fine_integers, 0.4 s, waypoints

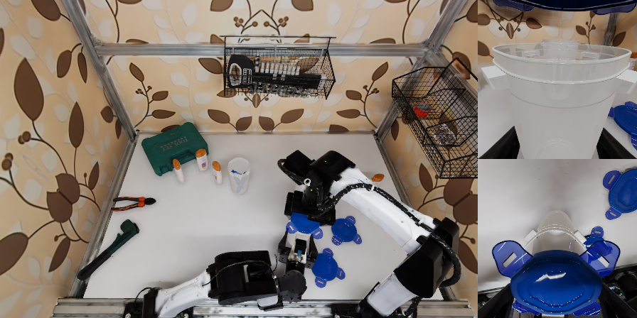R 224 -126 181, -1 0 -100, -25 -97 0, 87. L 223 -126 65, 97 -25 3, -25 -97 5, 73. Camera -119 61 887, 63 1 -78, 0 -100 -1
22368,-12588,18075,31126,-3962,-85,8683,22327,-12592,6524,20417,-2111,20886,7260

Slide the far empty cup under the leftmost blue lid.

23005,-12650,16925,31086,-4515,-107,8004,22207,-12262,4283,21161,-3188,20821,6166
